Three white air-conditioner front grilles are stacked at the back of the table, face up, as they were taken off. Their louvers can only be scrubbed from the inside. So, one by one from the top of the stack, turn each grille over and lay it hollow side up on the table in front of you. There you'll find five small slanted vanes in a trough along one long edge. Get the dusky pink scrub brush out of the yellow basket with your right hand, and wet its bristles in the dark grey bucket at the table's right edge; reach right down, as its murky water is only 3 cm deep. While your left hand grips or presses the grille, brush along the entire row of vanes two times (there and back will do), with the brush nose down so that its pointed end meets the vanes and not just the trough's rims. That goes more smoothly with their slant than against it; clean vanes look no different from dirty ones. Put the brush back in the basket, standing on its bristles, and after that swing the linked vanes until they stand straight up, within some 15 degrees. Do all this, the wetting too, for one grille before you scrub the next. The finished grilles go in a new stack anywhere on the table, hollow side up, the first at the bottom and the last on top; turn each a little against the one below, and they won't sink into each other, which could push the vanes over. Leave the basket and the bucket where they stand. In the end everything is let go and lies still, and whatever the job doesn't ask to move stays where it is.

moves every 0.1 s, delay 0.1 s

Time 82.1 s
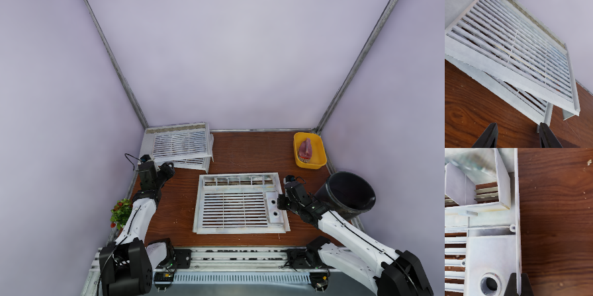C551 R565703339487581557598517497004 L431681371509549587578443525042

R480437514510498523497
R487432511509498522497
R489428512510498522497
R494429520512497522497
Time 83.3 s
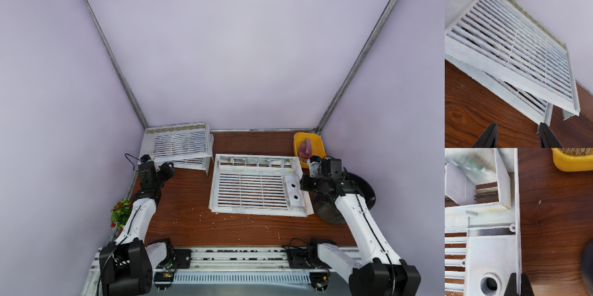C551 R587682350486583554597521493004 L431681371509549587578443525042

R492461549514492516497
R489462553514492516497
R486463553514492517497
R483462558515493517497
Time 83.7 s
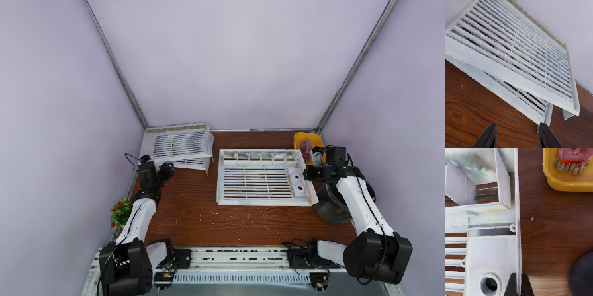C551 R592681361484584551598521496004 L431681371509549587578443525042

R481461560516495517497
R479461559516495518497
R478462560515495518497
R476463560515495518497
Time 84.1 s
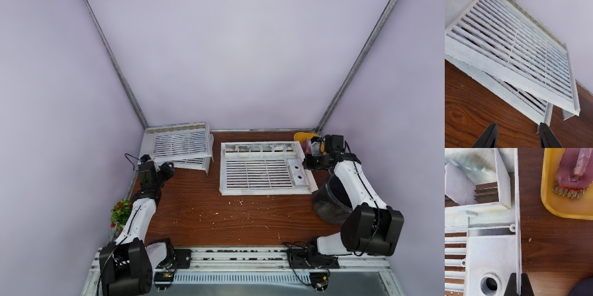C551 R595680375484584552598521497004 L431681371509549587578443525042

R474463557514495518497
R472463557514495518497
R472463558513495518497
R473463555513496518497
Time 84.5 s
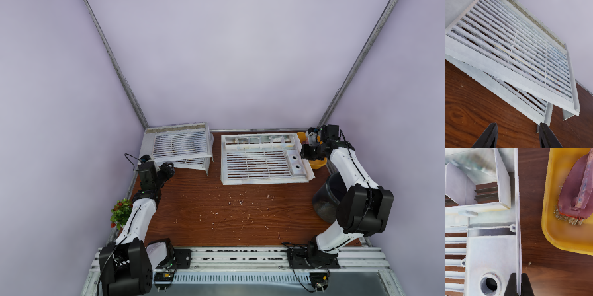C551 R595679389483582554598520500004 L431681371509549587578443525042

R474465554512496518497
R473467552510496519497
R472467548510496519497
R470469548509496519497
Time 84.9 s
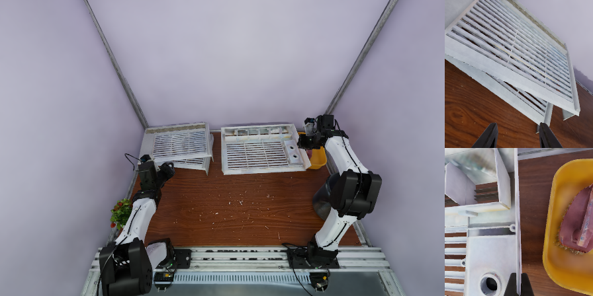C551 R596678404482581556598520502004 L431681371509549587578443525042

R468469547508496519497
R467469541508496519497
R466471541508496519497 L498500506504495495500
R466473540507496519497 L495500513508490490500
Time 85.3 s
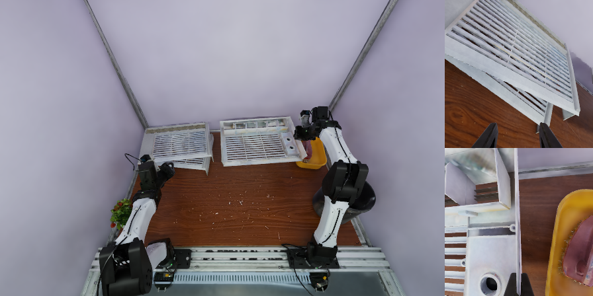C551 R594678417481580556598520505004 L431681372509549587578442525042

R468485537507497519497 L495502515512486485500
R469499529507497519497 L496507513513484483500
R472511516506498519497 L499507510514484483500
R474516515507498518497 L500502510516483483500
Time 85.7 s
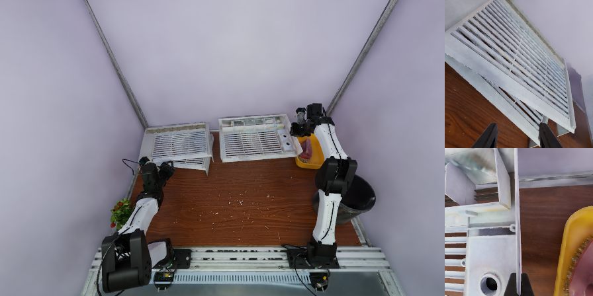C551 R592683424480581555598521506004 L430683375504542591567431528042

R474517517509498518497 L499499509517483483500
R475511520512498518497 L498499508517482483500
R475505524514498518497 L498499506517482483500
R475503525514498518497 L498499505518482483500
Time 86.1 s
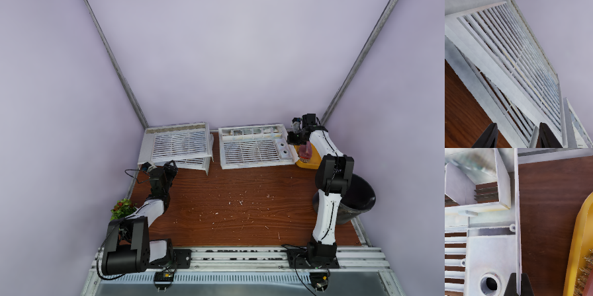C551 R592701422479583551598522504004 L431688379495530595550418528042

R476502523513498516497 L497499504518481483500
R477502521512498514497 L496498503518481482500
R479500516510499509497 L496497502519480482500
R481498514508499505497 L496497501520480481500
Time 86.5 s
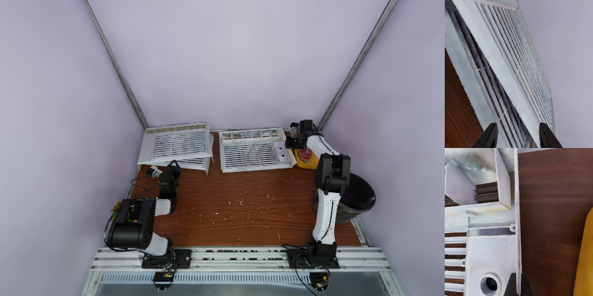C551 R592710423480583552598520505004 L433691382484520597533409524042

R482490514509499506497 L495496498515485486500
R484491513508499504497 L493495496515485486500
R488496510506500501497 L494493496514486487500
R490500507504501499497 L497500497512487487500
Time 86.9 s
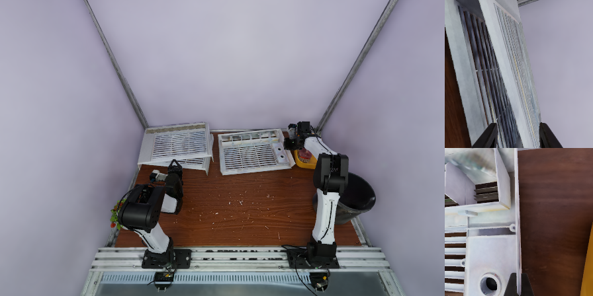C551 R591710424482582554598518506004 L433692383473510596518403516042

R491500507504501500497 L497500497509490490500
R492502505503501499497 L496496498509491491500
R494504505502501498497 L497496498509492492500
R496506504502502496497 L499501498508492492500
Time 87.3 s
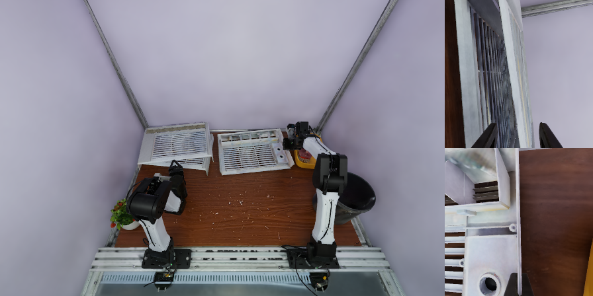C551 R590711424483582554599516507004 L432692384466506594509401510042

R497509503501502495497 L500504498507492491500
R498511502501502493497 L500503498507492491500
R499511502501502493497 L499501497505494493500
R499511501500502494497 L499501496503496496500
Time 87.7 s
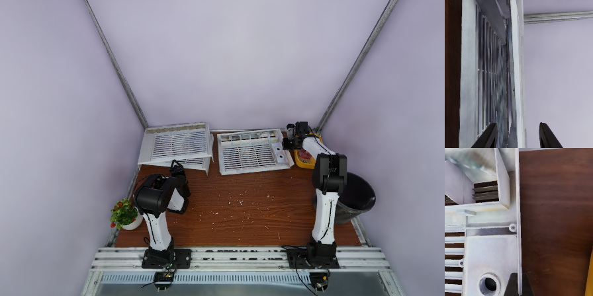C551 R590711424484582554599515506004 L433693385461503592502400504042

R499509502501502494497 L498501495502497498500
R499509502501501494497 L500503496
R499509502501501494497 L501504496
R499509502501501494497 L501504496
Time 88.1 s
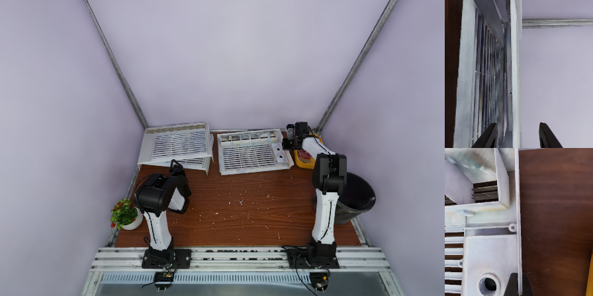C551 R590711424485582554599514506004 L432693384459501591501400502042

R500508502500501495497 L501503497
R500506501500500496497 L500503497
R501505500500500497497 L500504497
R502506500 L500504498
